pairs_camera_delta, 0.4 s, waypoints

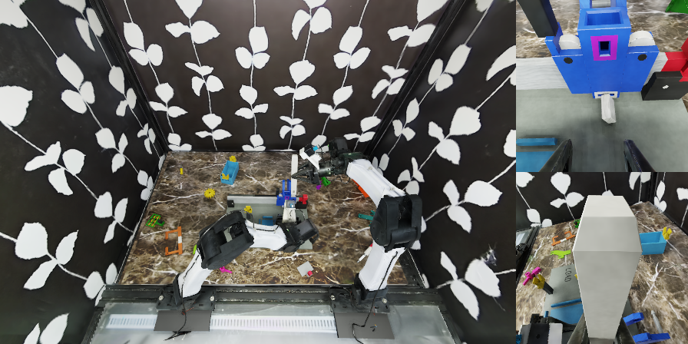R 146 10 822, -93 18 32, 14 -63 77, 16. L 120 195 906, 1 -30 96, 100 4 0, 43. Camera 883, 1 -63 -77

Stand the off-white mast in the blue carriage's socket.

R: position x=-13 y=+1 z=-1 rotation rx=+9.2 ry=-8.2 rz=-0.8 grip=-16 | L: position x=+0 y=+0 z=+0 rotation rx=+0.0 ry=-0.1 rz=+0.0 grip=+1
